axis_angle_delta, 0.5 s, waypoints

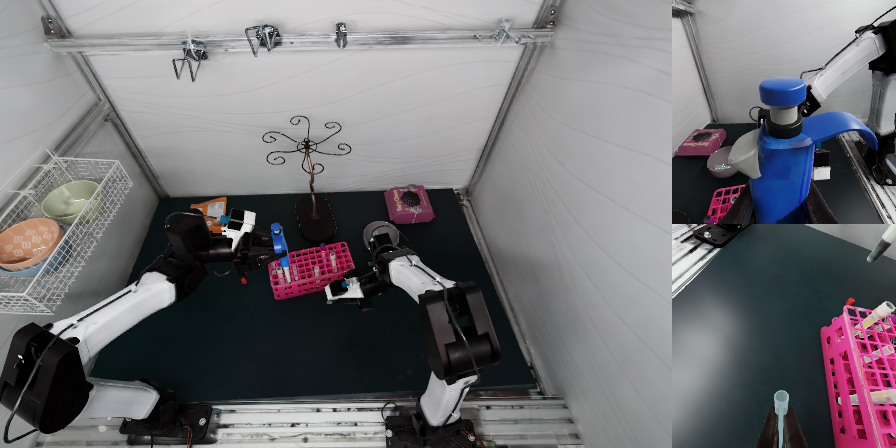R 272 -77 102, -15 80 -57, 92 33 21, 6. L 292 40 309, 12 -99 -3, -99 -12 -3, 32. Camera -112 -110 876, 64 5 -77, 6 -100 -1

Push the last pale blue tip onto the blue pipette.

right position: 1.4 7.7 1.8; rotation: 0.82 0.49 -0.30 34.4; gripper: 0.0
left position: 0.1 0.2 -0.6; rotation: -0.08 -0.55 -0.83 1.7; gripper: 0.0
